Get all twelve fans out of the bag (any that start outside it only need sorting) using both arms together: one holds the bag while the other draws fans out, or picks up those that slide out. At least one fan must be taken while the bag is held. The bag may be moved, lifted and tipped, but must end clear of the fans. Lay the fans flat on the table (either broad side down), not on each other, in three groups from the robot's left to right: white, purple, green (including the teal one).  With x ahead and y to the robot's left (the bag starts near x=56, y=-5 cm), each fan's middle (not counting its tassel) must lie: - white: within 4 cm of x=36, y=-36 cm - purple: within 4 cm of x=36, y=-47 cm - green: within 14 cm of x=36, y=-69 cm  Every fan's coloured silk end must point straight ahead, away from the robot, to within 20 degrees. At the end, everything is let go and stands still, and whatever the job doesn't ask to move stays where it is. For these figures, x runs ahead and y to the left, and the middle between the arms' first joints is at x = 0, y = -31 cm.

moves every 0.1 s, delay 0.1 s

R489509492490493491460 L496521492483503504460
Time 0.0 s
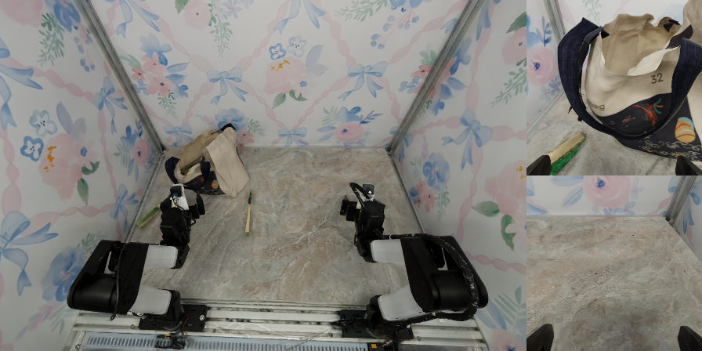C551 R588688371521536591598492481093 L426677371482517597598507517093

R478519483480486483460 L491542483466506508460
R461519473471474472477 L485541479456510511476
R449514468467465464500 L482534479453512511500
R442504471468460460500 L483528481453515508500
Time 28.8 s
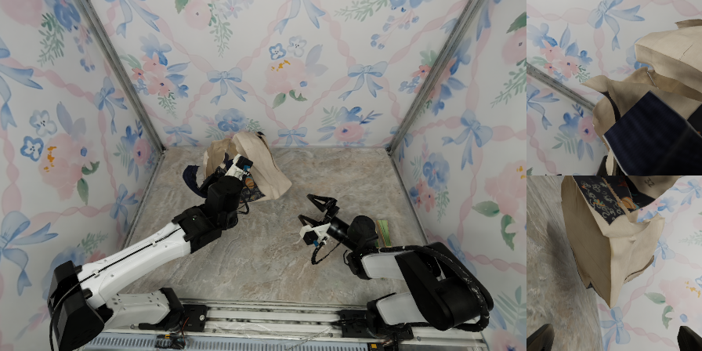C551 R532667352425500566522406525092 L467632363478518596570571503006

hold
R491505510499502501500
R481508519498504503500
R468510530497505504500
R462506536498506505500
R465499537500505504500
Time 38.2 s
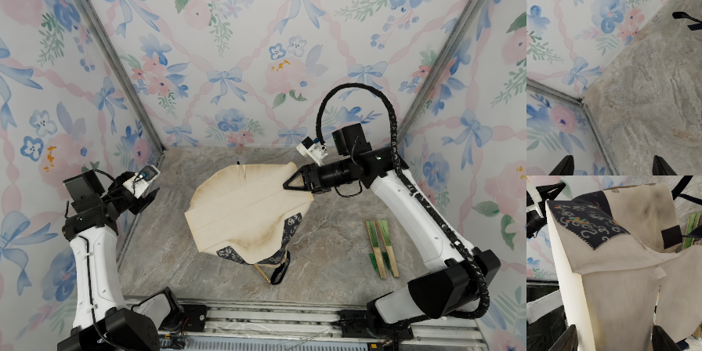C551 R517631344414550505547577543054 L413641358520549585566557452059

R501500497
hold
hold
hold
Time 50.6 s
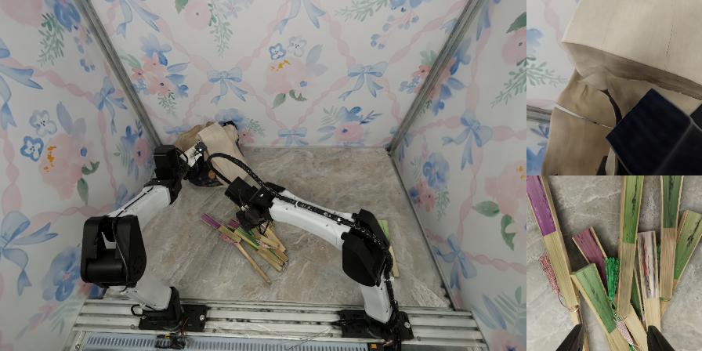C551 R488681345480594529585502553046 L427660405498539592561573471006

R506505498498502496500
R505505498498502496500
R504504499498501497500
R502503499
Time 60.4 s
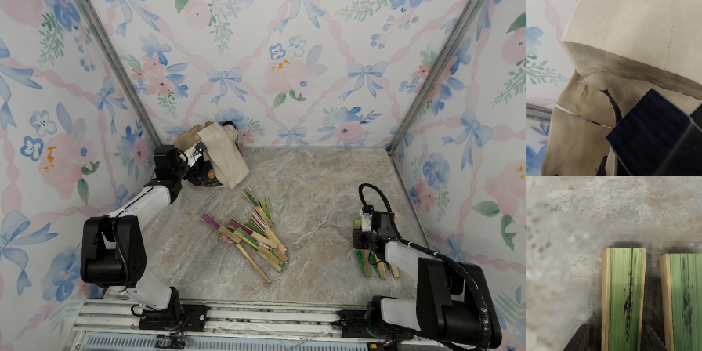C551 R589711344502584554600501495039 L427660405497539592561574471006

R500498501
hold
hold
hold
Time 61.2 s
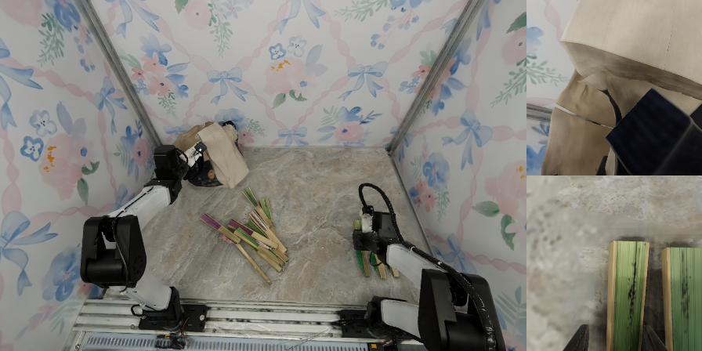C551 R587707342501585552600501498039 L427660405497539592561574471006

R453457508493495500500
R438470515494493499500
R429488513491492498500
R431495513491493497500
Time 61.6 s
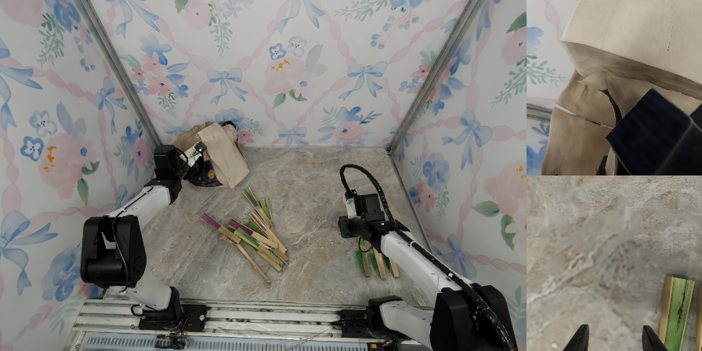C551 R568692348492586551599501514039 L427660405497539592561574471006

R433494516493494497500
R432493519494494497500
R430497519494493496511
R430502518494492496511
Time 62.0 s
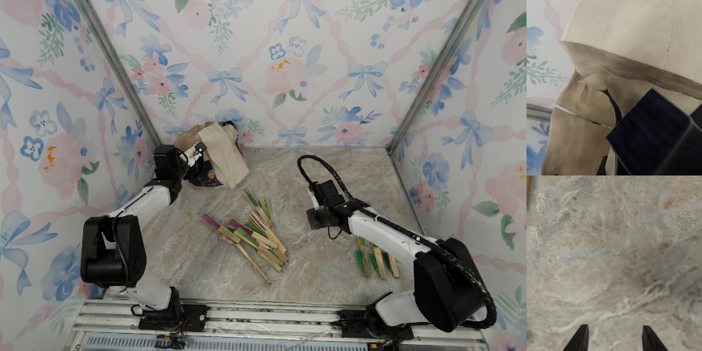C551 R541690354485589543595501530041 L427660405497539592561574471006

R431507517494491495506
R432511516495491494500
R432511518496492495500
R434510519497492495500
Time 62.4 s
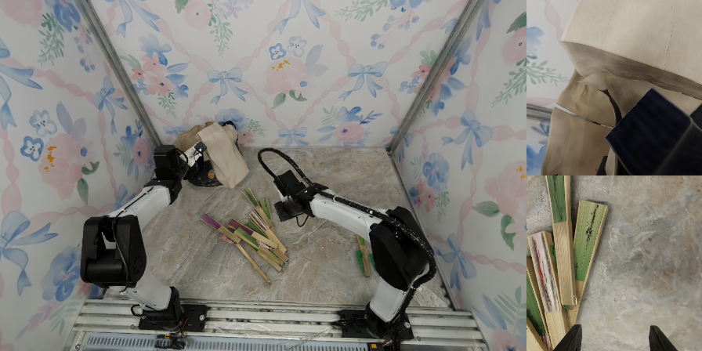C551 R515691361480591537590501544050 L427660405497539592561574471006

R448499520500495498500
R462490520503498500500
R484493512
R497499507
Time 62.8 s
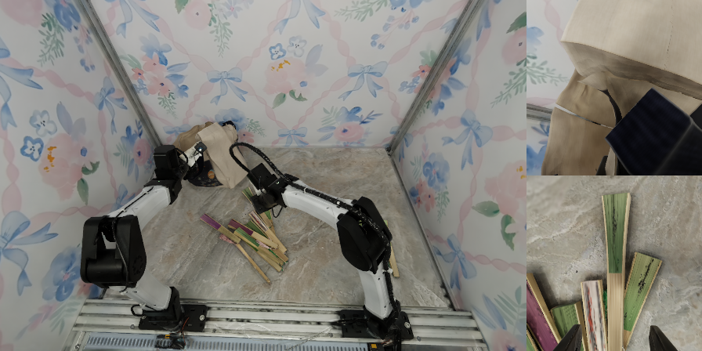C551 R496689368475589538586502552050 L427660405497539592561574471006

R504508503498502496500
R506511502498502496500
R505510502498502496500
R504510503499502496500
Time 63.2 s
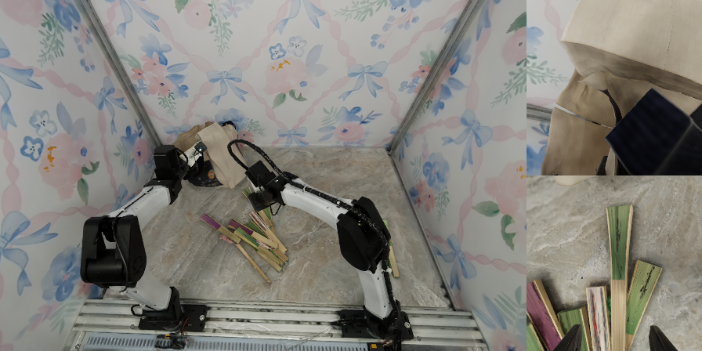C551 R495687368474589539585502552050 L427660405497539592561574471006

R504508503499502497500
R503504503
R502499502
R501497503
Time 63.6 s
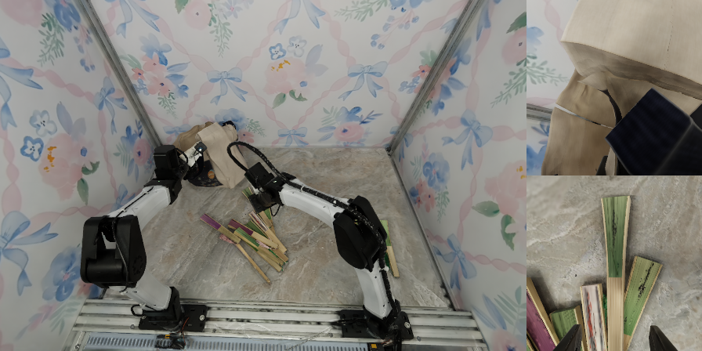C551 R496690368478590537586500551050 L427660405497539592561574471006

R500498502
hold
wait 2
R490524517499500499509
R480547535498500498509
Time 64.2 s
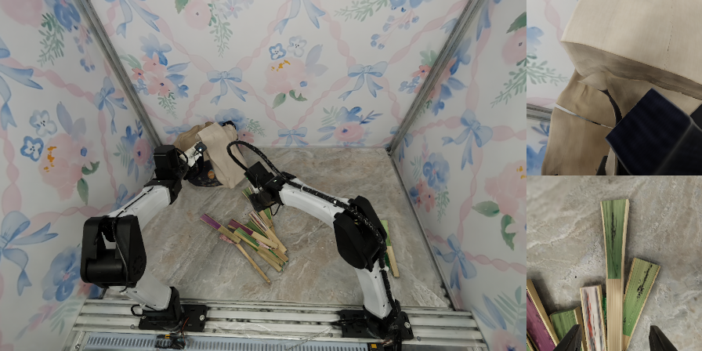C551 R495690369477590538586500551051 L427660405497539592561574471006

R473555545499500499505
R476552545501500500500
R482527533503499503500
R483504526506498505500
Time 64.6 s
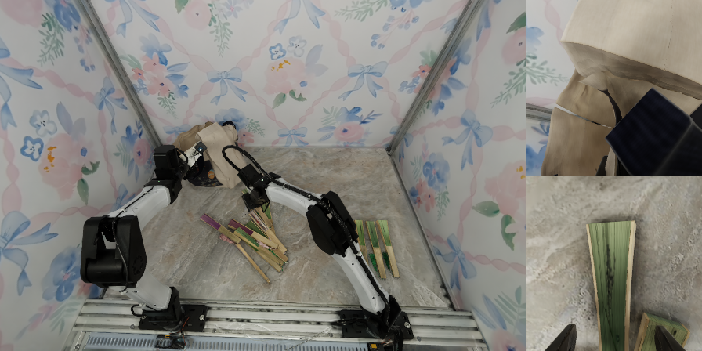C551 R488707382480591536587499549058 L427660405497539592561574471006

R489499514504498505500
R494503507503498503500
R497508504501498502500
R498512502
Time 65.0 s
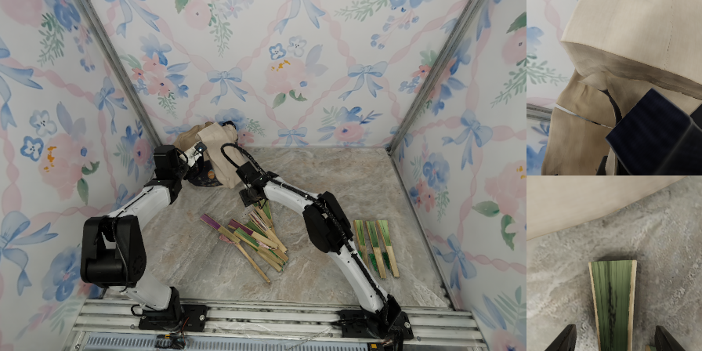C551 R485707387477588541587500549058 L427660405497539592561574471006

R500517500
R502520498
R503520497498498498500
R503517497498498498500
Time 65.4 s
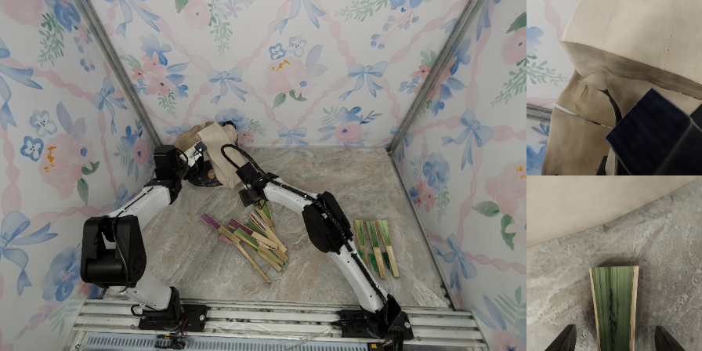C551 R484708387476588542587500549058 L427660405497539592561574471006

R502512498498498499500
R502509499
R502507499
R502507499
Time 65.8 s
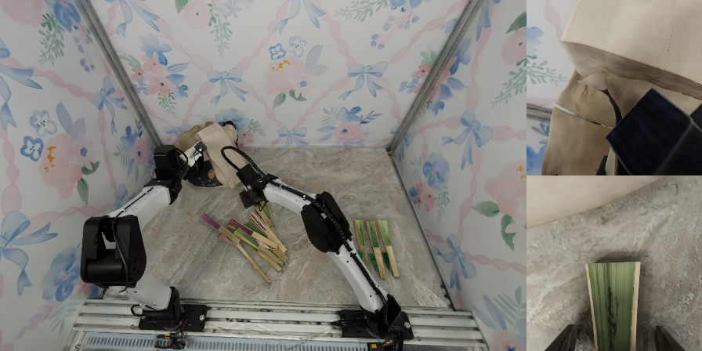C551 R485710387477588541587500549058 L427660405497539592561574471006

R502507499
R502507498
R501506498
R500503499
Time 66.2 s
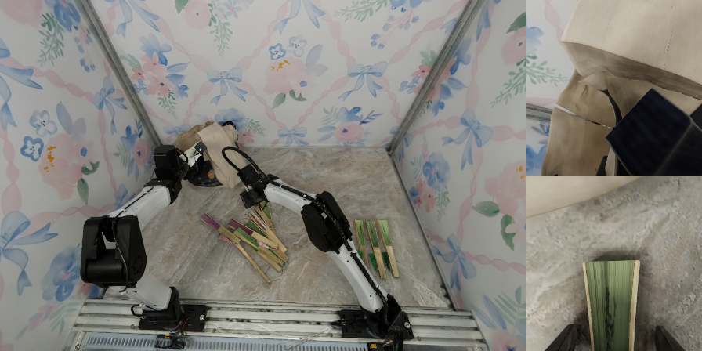C551 R485711387476589540587500550058 L427660405497539592561574471006

R500502499
R500502499
R500502499
R500502499
R501502499
R500502499
R501502499
R501502499
R501502499
R500502499
R500502499
R500502499
R501502499
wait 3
R500502499
R501502499500500499460
R500502499500500499460
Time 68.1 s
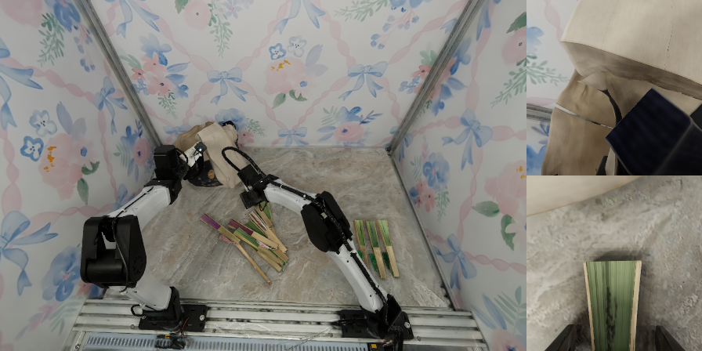C551 R485711387476588540586501551049 L427660405497539592561574471006

R501502499500500499473
R502502499500500499483
R503502499500500499483
R502502499500500499483
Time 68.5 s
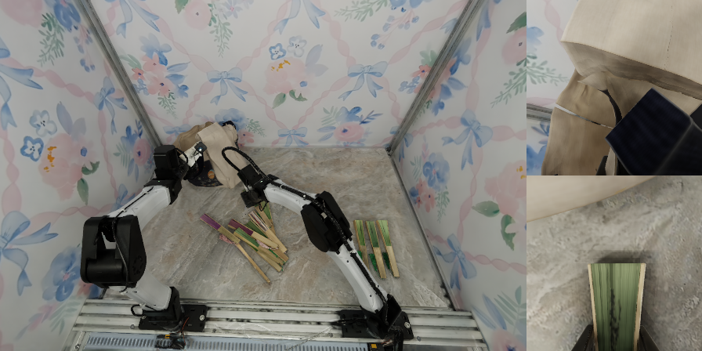C551 R484711387475588540586501551030 L427660405497539592561574471006

R503502498
R503502498
R503502498
R503502498
R503501498
R503502498
R502502498
R502502497
R508493492496500496490
R514484486493500493490
R512458491496500495490
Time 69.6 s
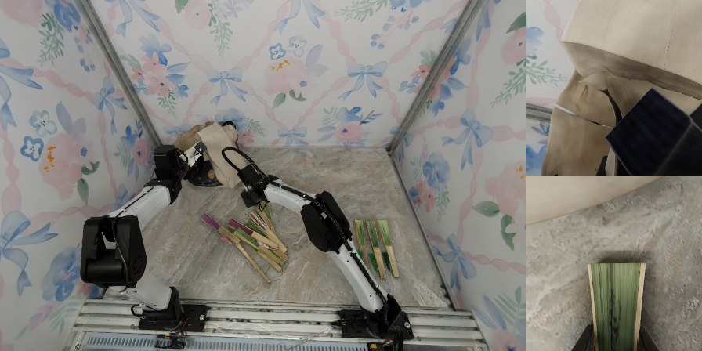C551 R485711387476588540586501551030 L427660405497539592561574471006

R508432497499500498490
R520417513505502505490
R533406528512505511490
R562421529511508510490
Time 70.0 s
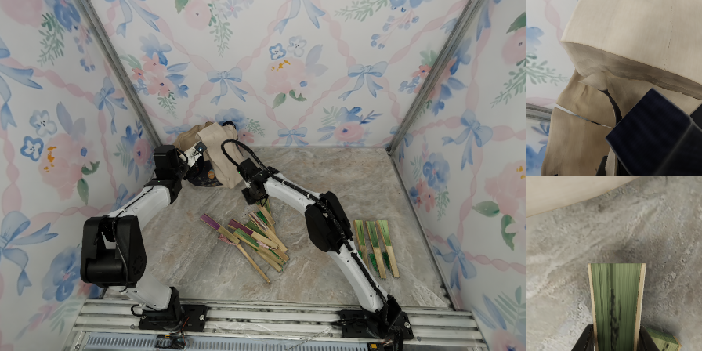C551 R489703385481592535587499550030 L427660405497539592561574471006

R578431530511509509490
R582443527511509508490
R579454523510508507490
R577460520509507506490
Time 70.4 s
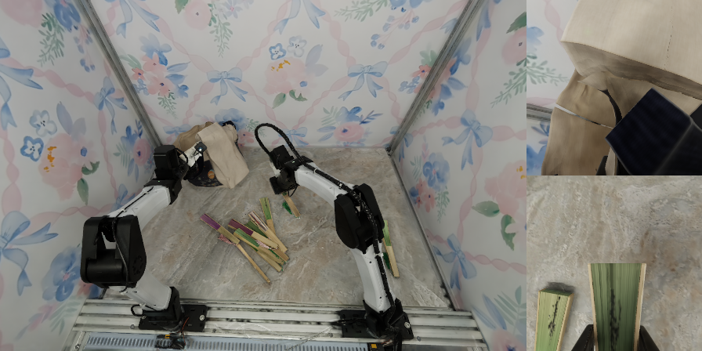C551 R519696390486592537593499537030 L427660405497539592561574471006

R576462520510506505490
R577462521511506505490
R577462522511506505490
R577464522512506505490
